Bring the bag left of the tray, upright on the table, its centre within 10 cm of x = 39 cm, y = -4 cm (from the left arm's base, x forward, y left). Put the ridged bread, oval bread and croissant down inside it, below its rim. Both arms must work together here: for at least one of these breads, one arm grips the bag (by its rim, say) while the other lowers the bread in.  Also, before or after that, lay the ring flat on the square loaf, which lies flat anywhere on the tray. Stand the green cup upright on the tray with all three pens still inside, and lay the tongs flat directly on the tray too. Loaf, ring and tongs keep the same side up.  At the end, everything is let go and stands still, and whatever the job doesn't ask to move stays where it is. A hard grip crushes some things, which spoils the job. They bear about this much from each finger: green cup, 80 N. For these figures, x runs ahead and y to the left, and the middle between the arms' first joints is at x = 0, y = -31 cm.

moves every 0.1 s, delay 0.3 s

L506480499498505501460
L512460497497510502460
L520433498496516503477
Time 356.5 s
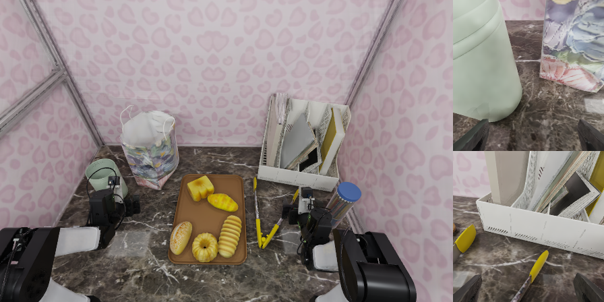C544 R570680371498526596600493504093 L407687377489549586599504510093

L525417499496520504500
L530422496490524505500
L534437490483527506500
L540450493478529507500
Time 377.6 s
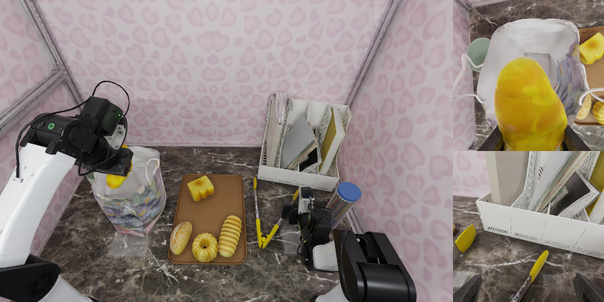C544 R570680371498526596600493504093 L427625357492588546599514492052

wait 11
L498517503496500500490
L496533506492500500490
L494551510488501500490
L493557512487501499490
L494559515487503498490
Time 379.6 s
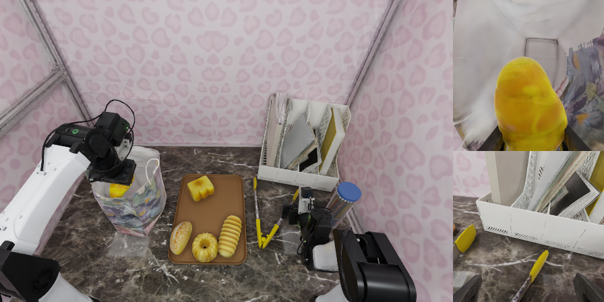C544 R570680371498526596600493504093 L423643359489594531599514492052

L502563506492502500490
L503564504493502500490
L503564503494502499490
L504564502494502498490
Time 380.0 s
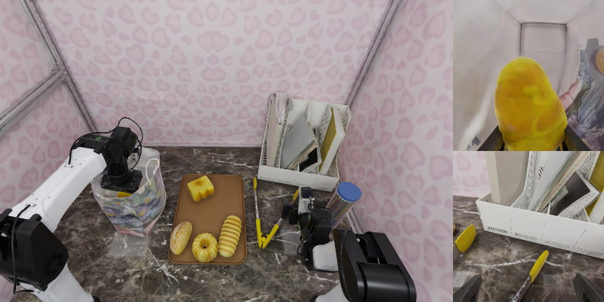C544 R570680371498526596600493504093 L422660361489597520599514490052

L505563500494502496490
L505554501495502495490
L504544500495502494490
L503532501496501494490
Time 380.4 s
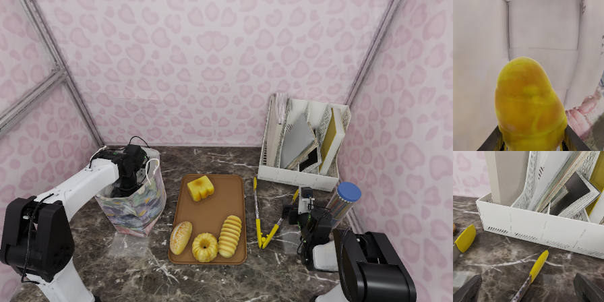C544 R570680371498526596600493504093 L422683361487599511598514488052

L502525499496501495490
L502518495496501496490
L502514492496502497490
L501511491495501497490
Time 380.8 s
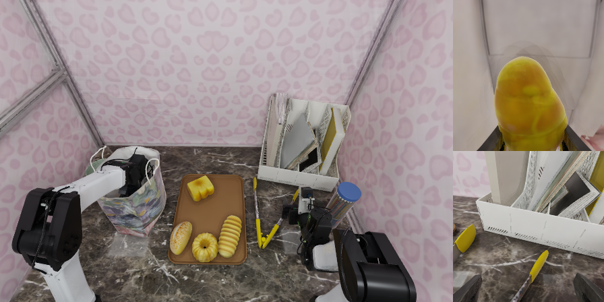C544 R570680371498526596600493504093 L422694362490599508599511487052

L500509491495501498490
L500509490495501498490
L500509490495501498490
L500508491495501498490
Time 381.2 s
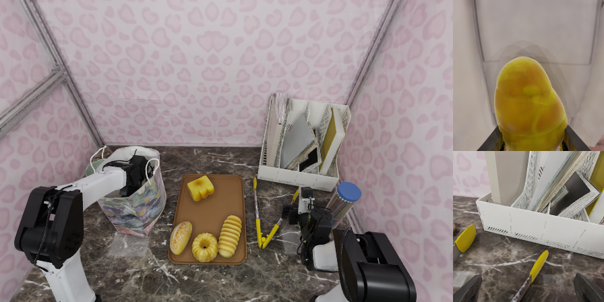C544 R570680371498526596600493504093 L423696363492599508599509487052

L500506493496501499490
L500503496
L500500497
L500500497
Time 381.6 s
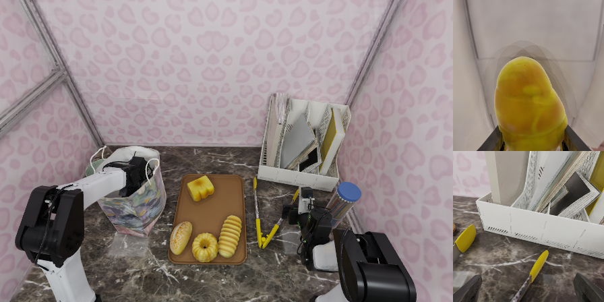C544 R570680371498526596600493504093 L423698361494600506599507486052

L500500497
L500500497
L500500498
hold
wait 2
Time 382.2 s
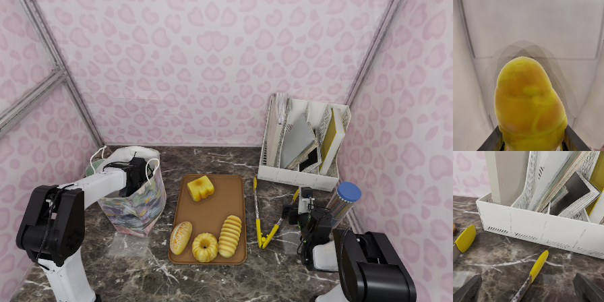C544 R570680371498526596600493504093 L423699361494600505599507486052

hold
hold
L500499500501500500520
L500499500501500500520
L500499501501500500517
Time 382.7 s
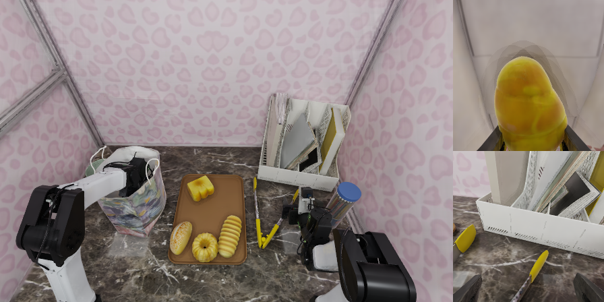C544 R570680371498526596600493504093 L423699361494600504599507486052

L501498503
L501497503
L501497503
L500483504504500501500
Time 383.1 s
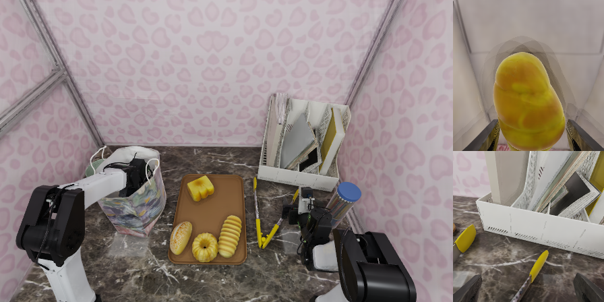C544 R570680371498526596600493504093 L423699360494600503599507485070

L500468504506500503500
L498446505509499504500
L497428508511499506500
L497419507511499504500
L496420502509498503500
L496425494507498501500
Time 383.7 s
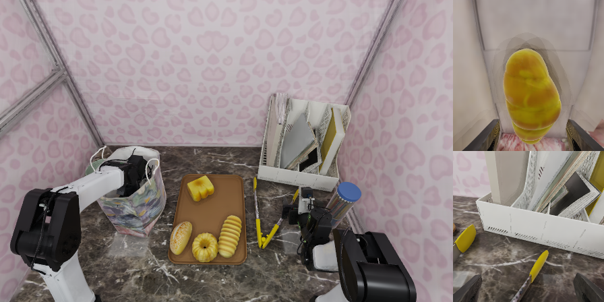C544 R570680371498526596600493504093 L423691361493599508599508486070

L497427489506499500500
L501427484509499500500
L505427481512498501500
L509427478514498501500
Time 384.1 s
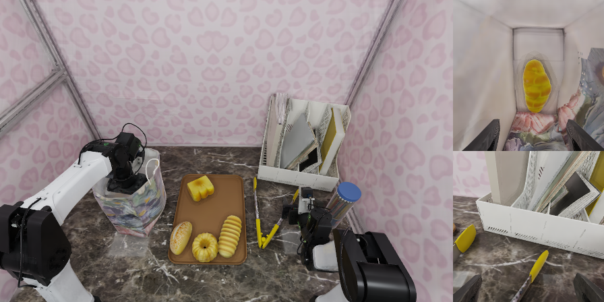C544 R570680371498526596600493504093 L423666365492598521599510487070

L511427478515498502500
L522437473514499501500
L533448466512501500500
L547472459506505499500
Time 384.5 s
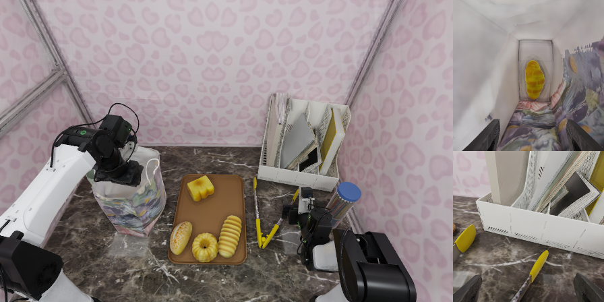C544 R570680371498526596600493504093 L426644361494594533599511487070

L553488458503507498500
L553512463496507499500
L551530469490507499500
L541550481483503499500
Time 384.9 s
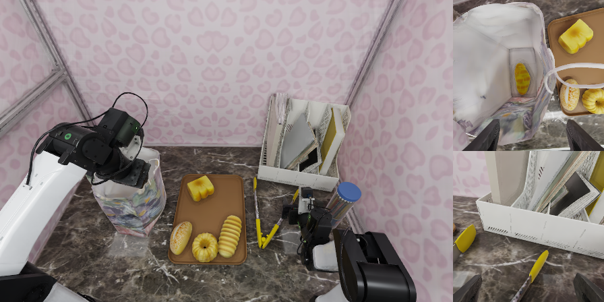C544 R570680371498526596600493504093 L440629350499590544597511479070

L536563490478501497500
L529574500474497494500
L525577506474495492500
L518576510478492491500
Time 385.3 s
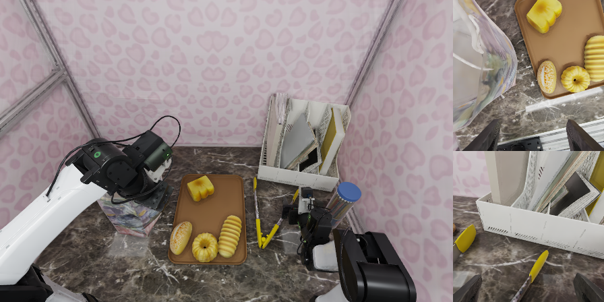C544 R570680371498526596600493504093 L454636338503593535594509468070

L514574512482492491500
L514563510489494492500
L514553510496496493500
L513532509500498494500
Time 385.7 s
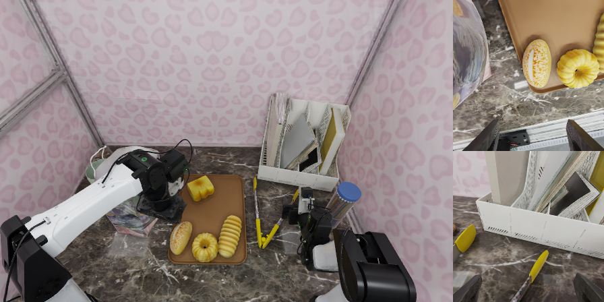C544 R570680371498526596600493504093 L459664336503600503596498471070

L510515510502498495500
L508505510503498497500
L504504507
L502504504
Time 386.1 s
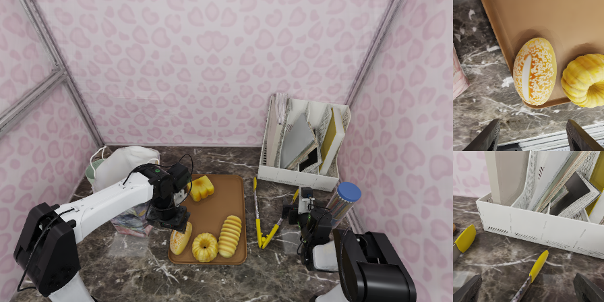C544 R570680371498526596600493504093 L461679336507600495596492474070

L501504503
L500504502
L500504501
L500503500
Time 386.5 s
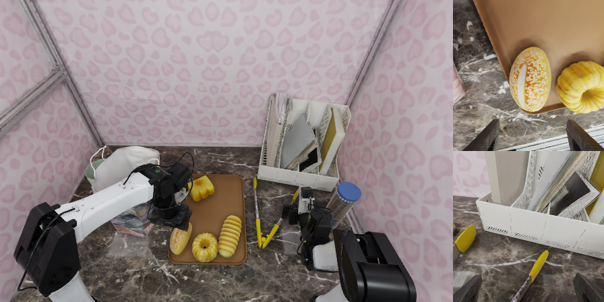C544 R570680371498526596600493504093 L463679338509600497596490475070

hold
hold
hold
hold
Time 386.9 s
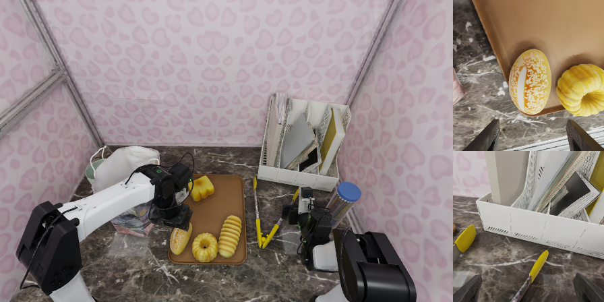C544 R570680371498526596600493504093 L463680338509600497597490476070

L499510501501503497511
L498520501503506494511
L499528502504507493506
L504525506506507491500
L511517511508506491500
